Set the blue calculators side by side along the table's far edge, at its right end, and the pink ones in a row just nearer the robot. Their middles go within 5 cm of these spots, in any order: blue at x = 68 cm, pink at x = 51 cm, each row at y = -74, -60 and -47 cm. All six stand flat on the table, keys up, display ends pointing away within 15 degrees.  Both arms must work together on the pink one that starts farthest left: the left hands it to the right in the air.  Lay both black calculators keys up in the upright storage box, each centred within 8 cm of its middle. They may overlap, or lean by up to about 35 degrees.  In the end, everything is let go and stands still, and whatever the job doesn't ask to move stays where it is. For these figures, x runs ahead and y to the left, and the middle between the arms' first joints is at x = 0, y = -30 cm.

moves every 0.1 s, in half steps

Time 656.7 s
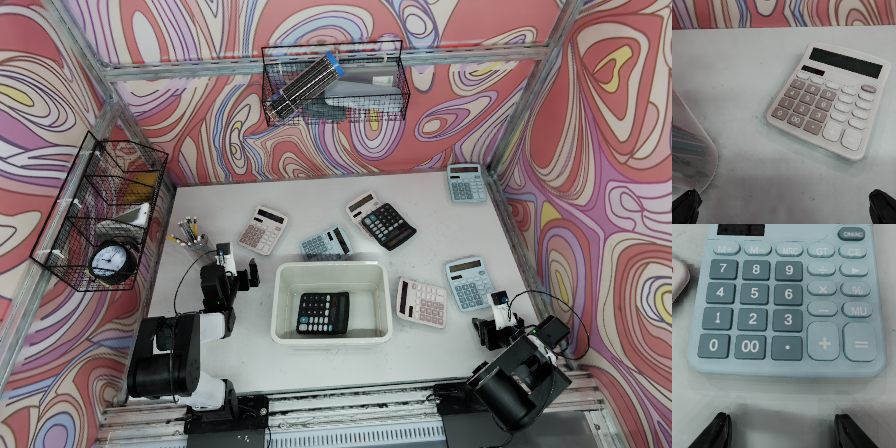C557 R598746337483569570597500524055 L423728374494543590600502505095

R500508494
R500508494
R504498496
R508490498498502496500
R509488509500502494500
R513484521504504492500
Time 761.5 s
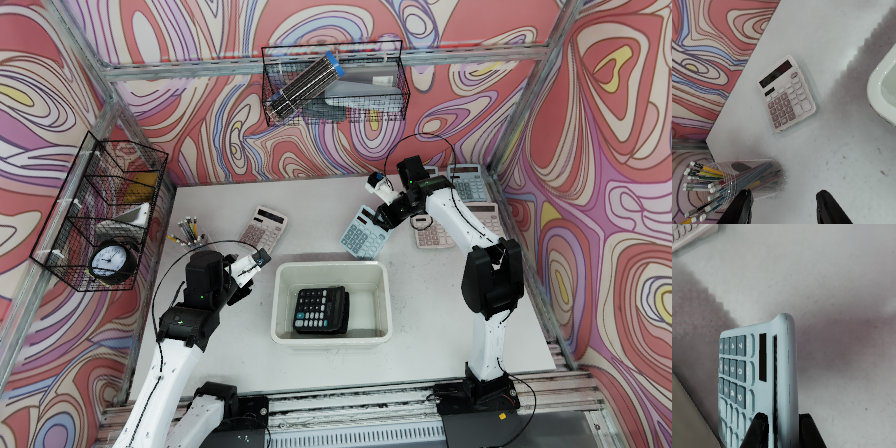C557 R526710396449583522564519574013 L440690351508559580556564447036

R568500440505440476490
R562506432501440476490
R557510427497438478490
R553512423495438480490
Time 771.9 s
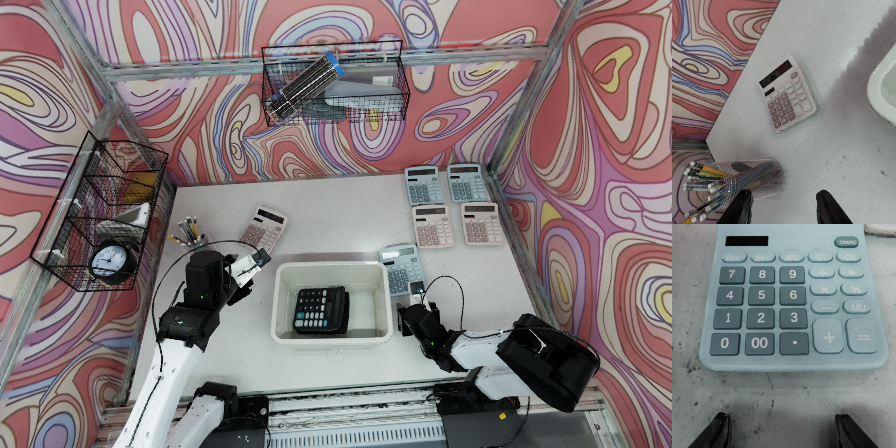C557 R548746348487562577599500516055 L440690351508559580556564447036

R510508493
R510508493
R510508493
R510508493
R508508495
R508506495
R506506494
R504494498500500500500
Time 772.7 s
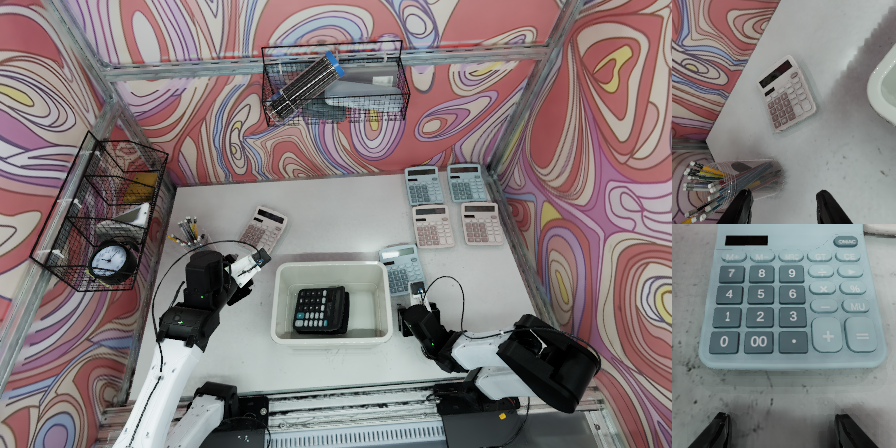C557 R548746347487562577599500516055 L440690351508559580556564447036

R500484502502500502500
R495480514506500504500
R490478529510498507500
R489476541514498507500
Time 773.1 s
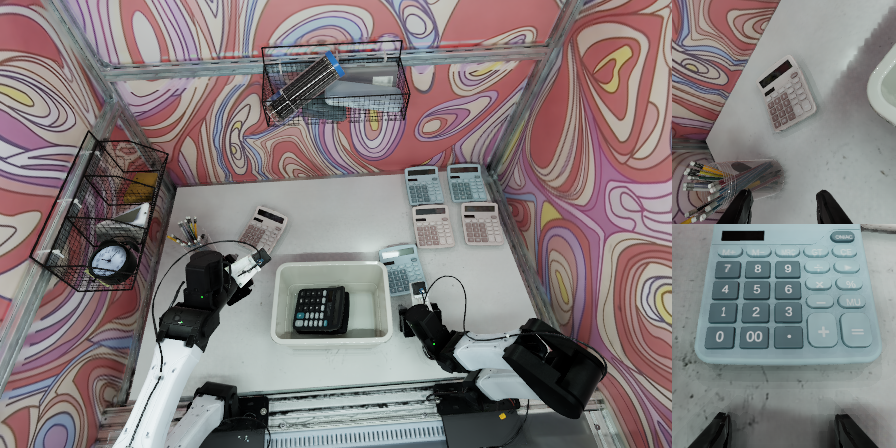C557 R549746347487563577599500516055 L440690351508559580556564447036

R487474549514496507500
R483474553516496507500
R478474557516496507500
R474474559516496505500
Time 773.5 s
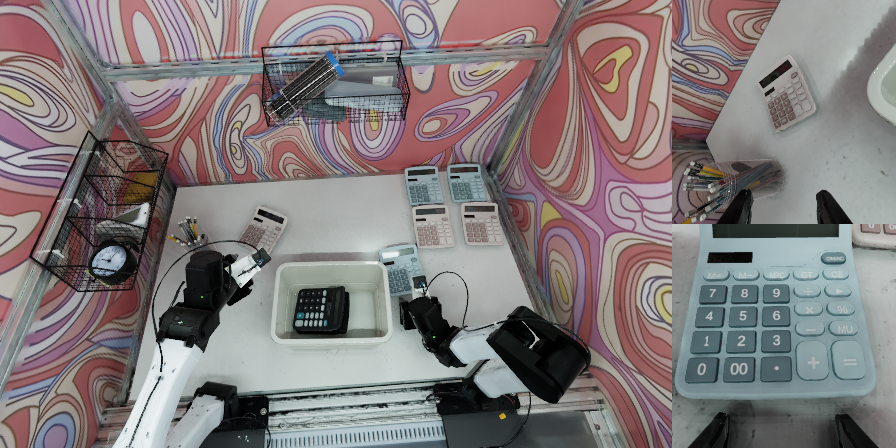C557 R549746352488561578599500515055 L440690351508559580556564447036

R474476559516496505500
R474478559516496505500
R476480559514498503500
R478480559514498503500
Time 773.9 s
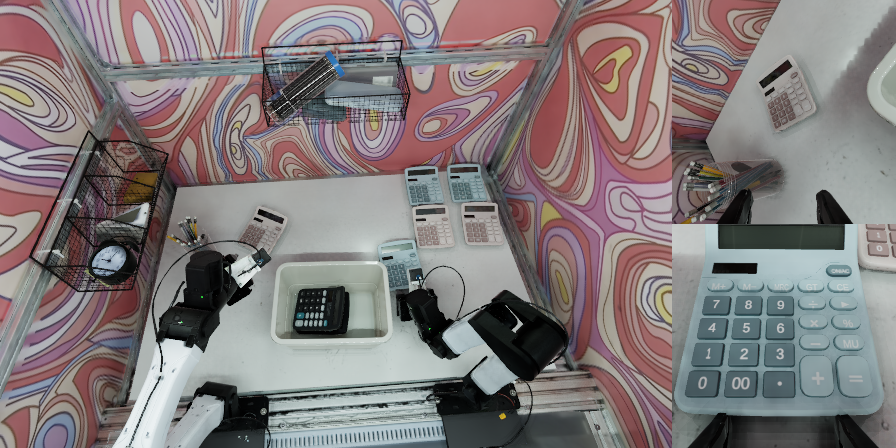C557 R547746359487558580599500516055 L440690351508559580556564447036

R480480559512500503500
R484484557512500501500
R485486555510500501500
R484486557510500501500
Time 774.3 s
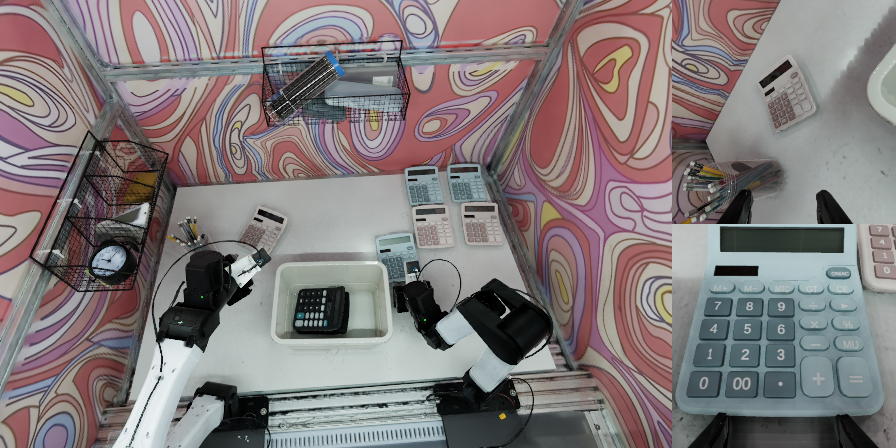C557 R546746366488557582599500515055 L440690351508559580556564447036

R486488557506500498500
R484488559506502498500
R484488561506502498500
R484490567506502500500
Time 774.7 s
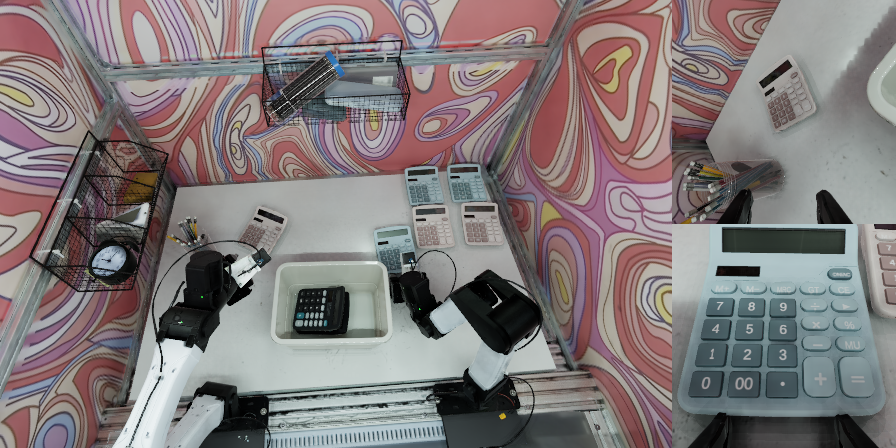C557 R544746373489556582599499514055 L440690351508559580556564447036

R486492571506504500500
R485494579506504500500
R485496581504504498500
R487496583
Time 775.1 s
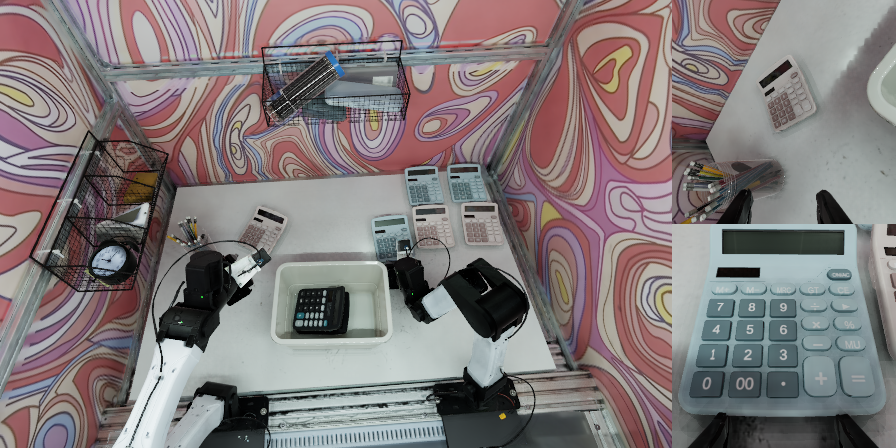C557 R542746383491555583599500511055 L440690351508559580556564447036

R487498581502504498500
R489498581
R489500581504504498500
R491500582
